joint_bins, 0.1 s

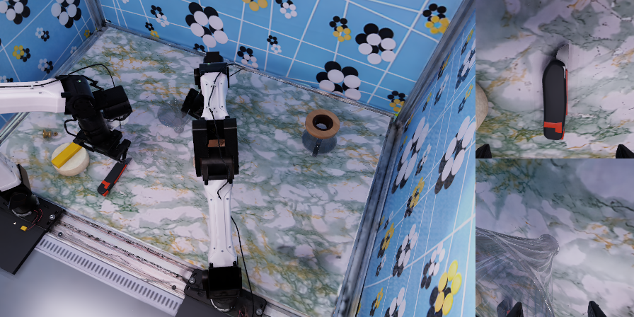R joints 28 138 125 -67 -27 23, 417 -5 84, -7 47 -88, 10 -88 -47, 44. L joints -40 87 65 -68 0 -39, 199 140 109, -1 1 -100, 0 -100 -1, 92. Camera -190 -422 1011, 49 21 -85, 40 -92 0

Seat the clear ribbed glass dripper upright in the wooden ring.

128 129 127 130 128 129 119 128 128 128 128 128 128 254
